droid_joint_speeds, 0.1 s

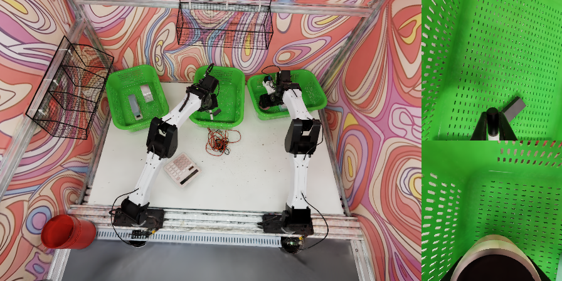R joints 2 149 134 -51 -12 -15, 596 -254 47, 40 22 -89, 35 -93 -7, 59. L joints -27 149 136 -50 -5 -37, 551 43 61, 45 -13 -88, 16 -96 22, 11. Camera -117 13 963, 46 1 -89, 4 -100 1

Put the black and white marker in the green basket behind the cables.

[0.00, -0.03, -0.16, 0.17, -0.01, 0.02, 0.80, 0.01, -0.01, -0.06, 0.07, 0.01, 0.01, 1.00]
